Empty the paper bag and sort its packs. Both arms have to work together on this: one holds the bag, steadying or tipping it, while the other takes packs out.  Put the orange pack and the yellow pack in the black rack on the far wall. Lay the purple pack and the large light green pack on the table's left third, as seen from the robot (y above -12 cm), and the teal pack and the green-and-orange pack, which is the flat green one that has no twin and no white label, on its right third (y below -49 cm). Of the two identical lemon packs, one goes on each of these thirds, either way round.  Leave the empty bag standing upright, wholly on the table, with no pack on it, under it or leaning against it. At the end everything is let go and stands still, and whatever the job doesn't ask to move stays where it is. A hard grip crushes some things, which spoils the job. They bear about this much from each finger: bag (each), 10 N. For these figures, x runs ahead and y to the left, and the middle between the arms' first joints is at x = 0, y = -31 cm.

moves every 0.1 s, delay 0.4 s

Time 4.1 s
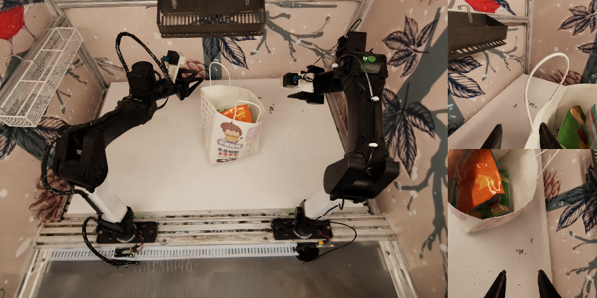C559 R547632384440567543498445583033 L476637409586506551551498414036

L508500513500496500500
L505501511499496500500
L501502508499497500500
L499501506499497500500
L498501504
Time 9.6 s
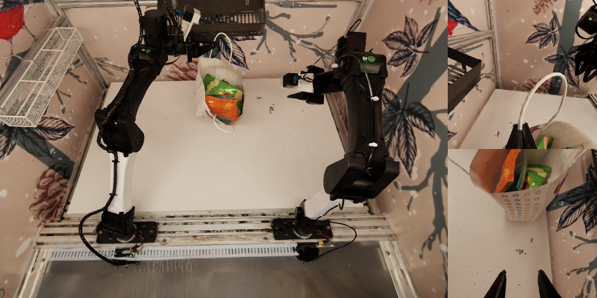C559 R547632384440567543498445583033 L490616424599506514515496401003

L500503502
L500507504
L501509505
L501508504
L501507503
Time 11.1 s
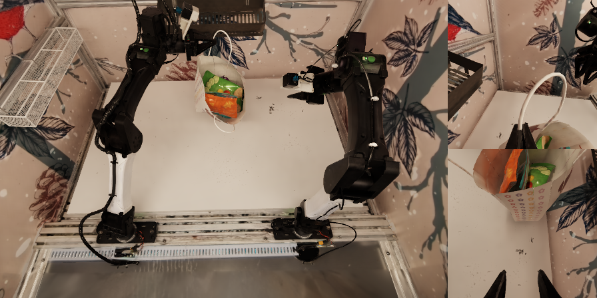C559 R547632384440567543498445583033 L490614423599505516516498401003

hold
hold
hold
hold
hold
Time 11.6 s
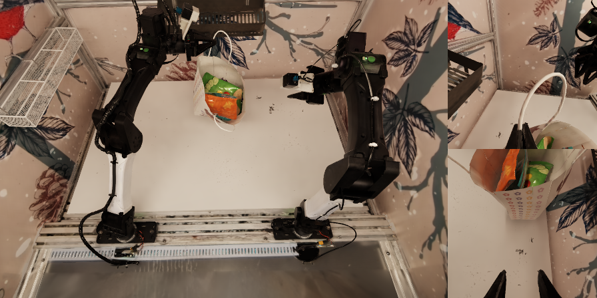C559 R547632384440567543498445583033 L490614423599506516516497401003

L501502501
L501502501
L500503501
L500505501
L500506502
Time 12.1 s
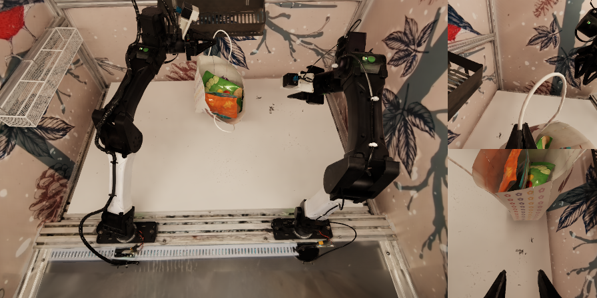C559 R547632384440567543498445583033 L490613423599505516516498401003

L501506502
L500506502
L500505502
L500505502
L500505502
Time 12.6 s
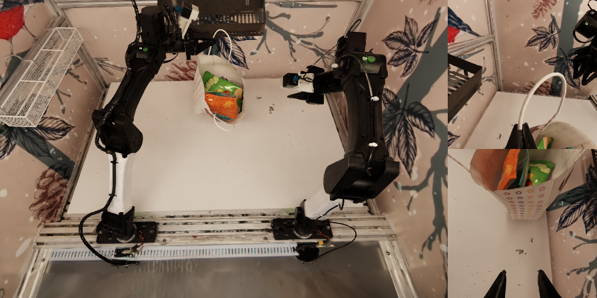C559 R547632384440567543498445583033 L490613422599505516516499401003

L500504502
L500503501
hold
hold
L500497500
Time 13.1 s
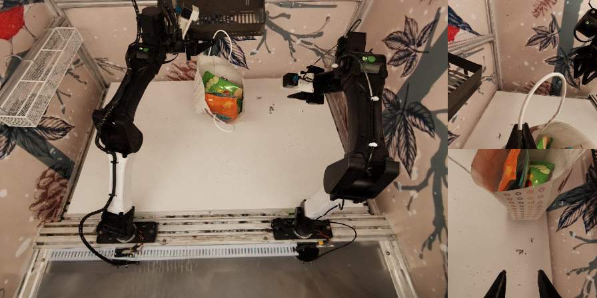C559 R547632384440568543498445583033 L490613423599505515516498401003

L500496499
L500496499
L500496499
L500496499
L500496499
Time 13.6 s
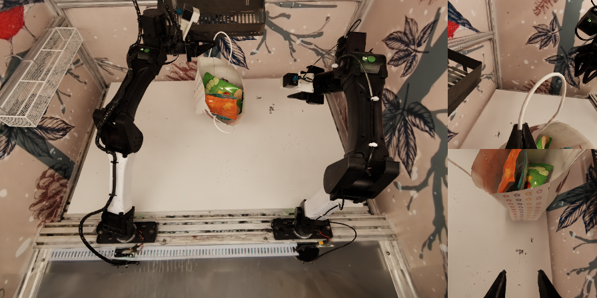C559 R547632384440568543498445583033 L490615423599506515516497401003

L500496499
L500496499
L500496499
L500496499
L499496500
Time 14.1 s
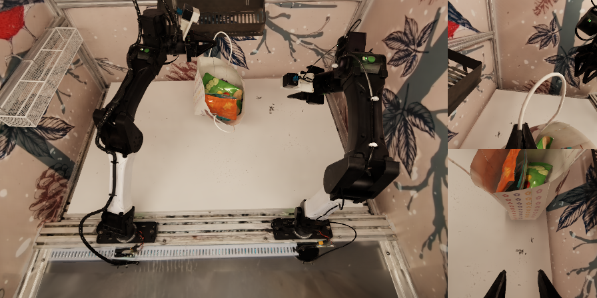C559 R547632384440568543498445583033 L490615423599506515516497401003

L499496500
L499496499
L500496499
L500496499
L500496499
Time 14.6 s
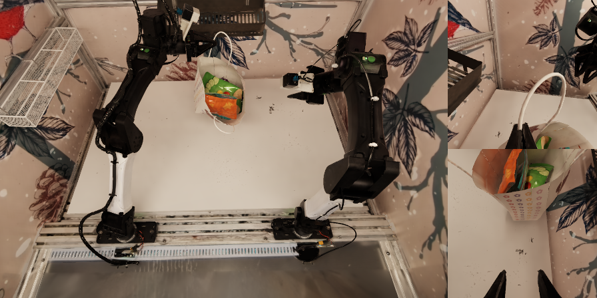C559 R547632384440568543498445583033 L490615423599506516516497401003

L500497499
hold
hold
hold
hold
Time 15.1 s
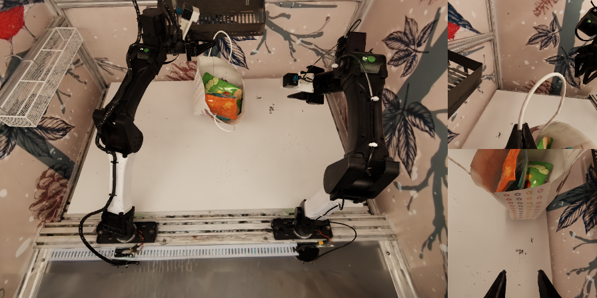C559 R547632384440568543498445583033 L490614423599506516516498401003

hold
hold
hold
hold
hold
